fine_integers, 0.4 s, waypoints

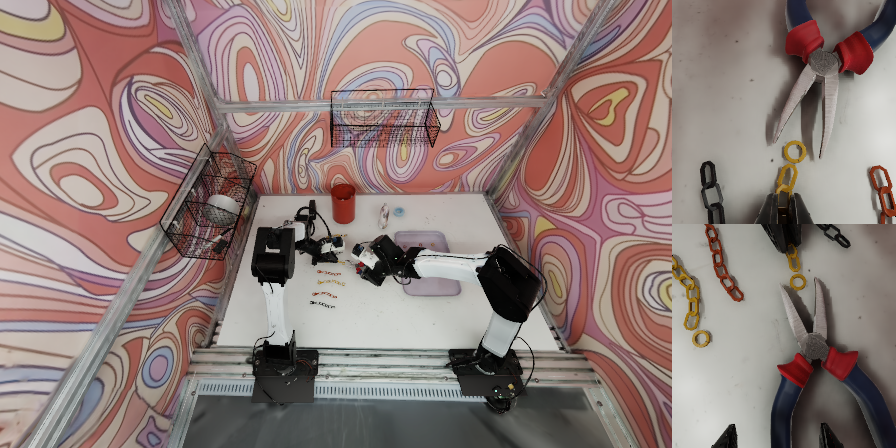R 284 37 52, 29 47 -83, 84 -53 0, 44. L 363 153 16, -4 -70 -71, -100 6 1, 9. Camera -154 115 880, 63 3 -78, 0 -100 -4
28380,3685,5224,-24224,-13313,-7272,4389,36329,15340,1572,17053,-17997,6982,864

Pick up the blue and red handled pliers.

28779,4085,5024,-24804,-12262,-7820,4520,36270,15339,1596,17047,-18003,7006,540
